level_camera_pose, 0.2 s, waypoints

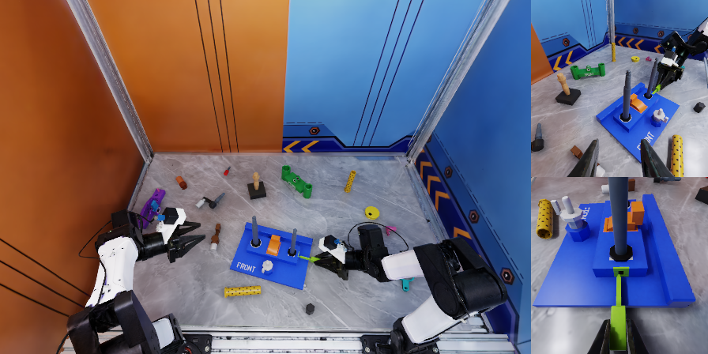R 165 844 378, -84 49 22, 27 3 96, 13. L -192 667 382, 86 25 45, 46 0 -89, 40. Camera 872, -1 75 66, 100 1 0
R541711345416549522527503596013 L452667346586525545546500411040

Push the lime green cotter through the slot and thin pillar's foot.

R541711345416549523528502596000
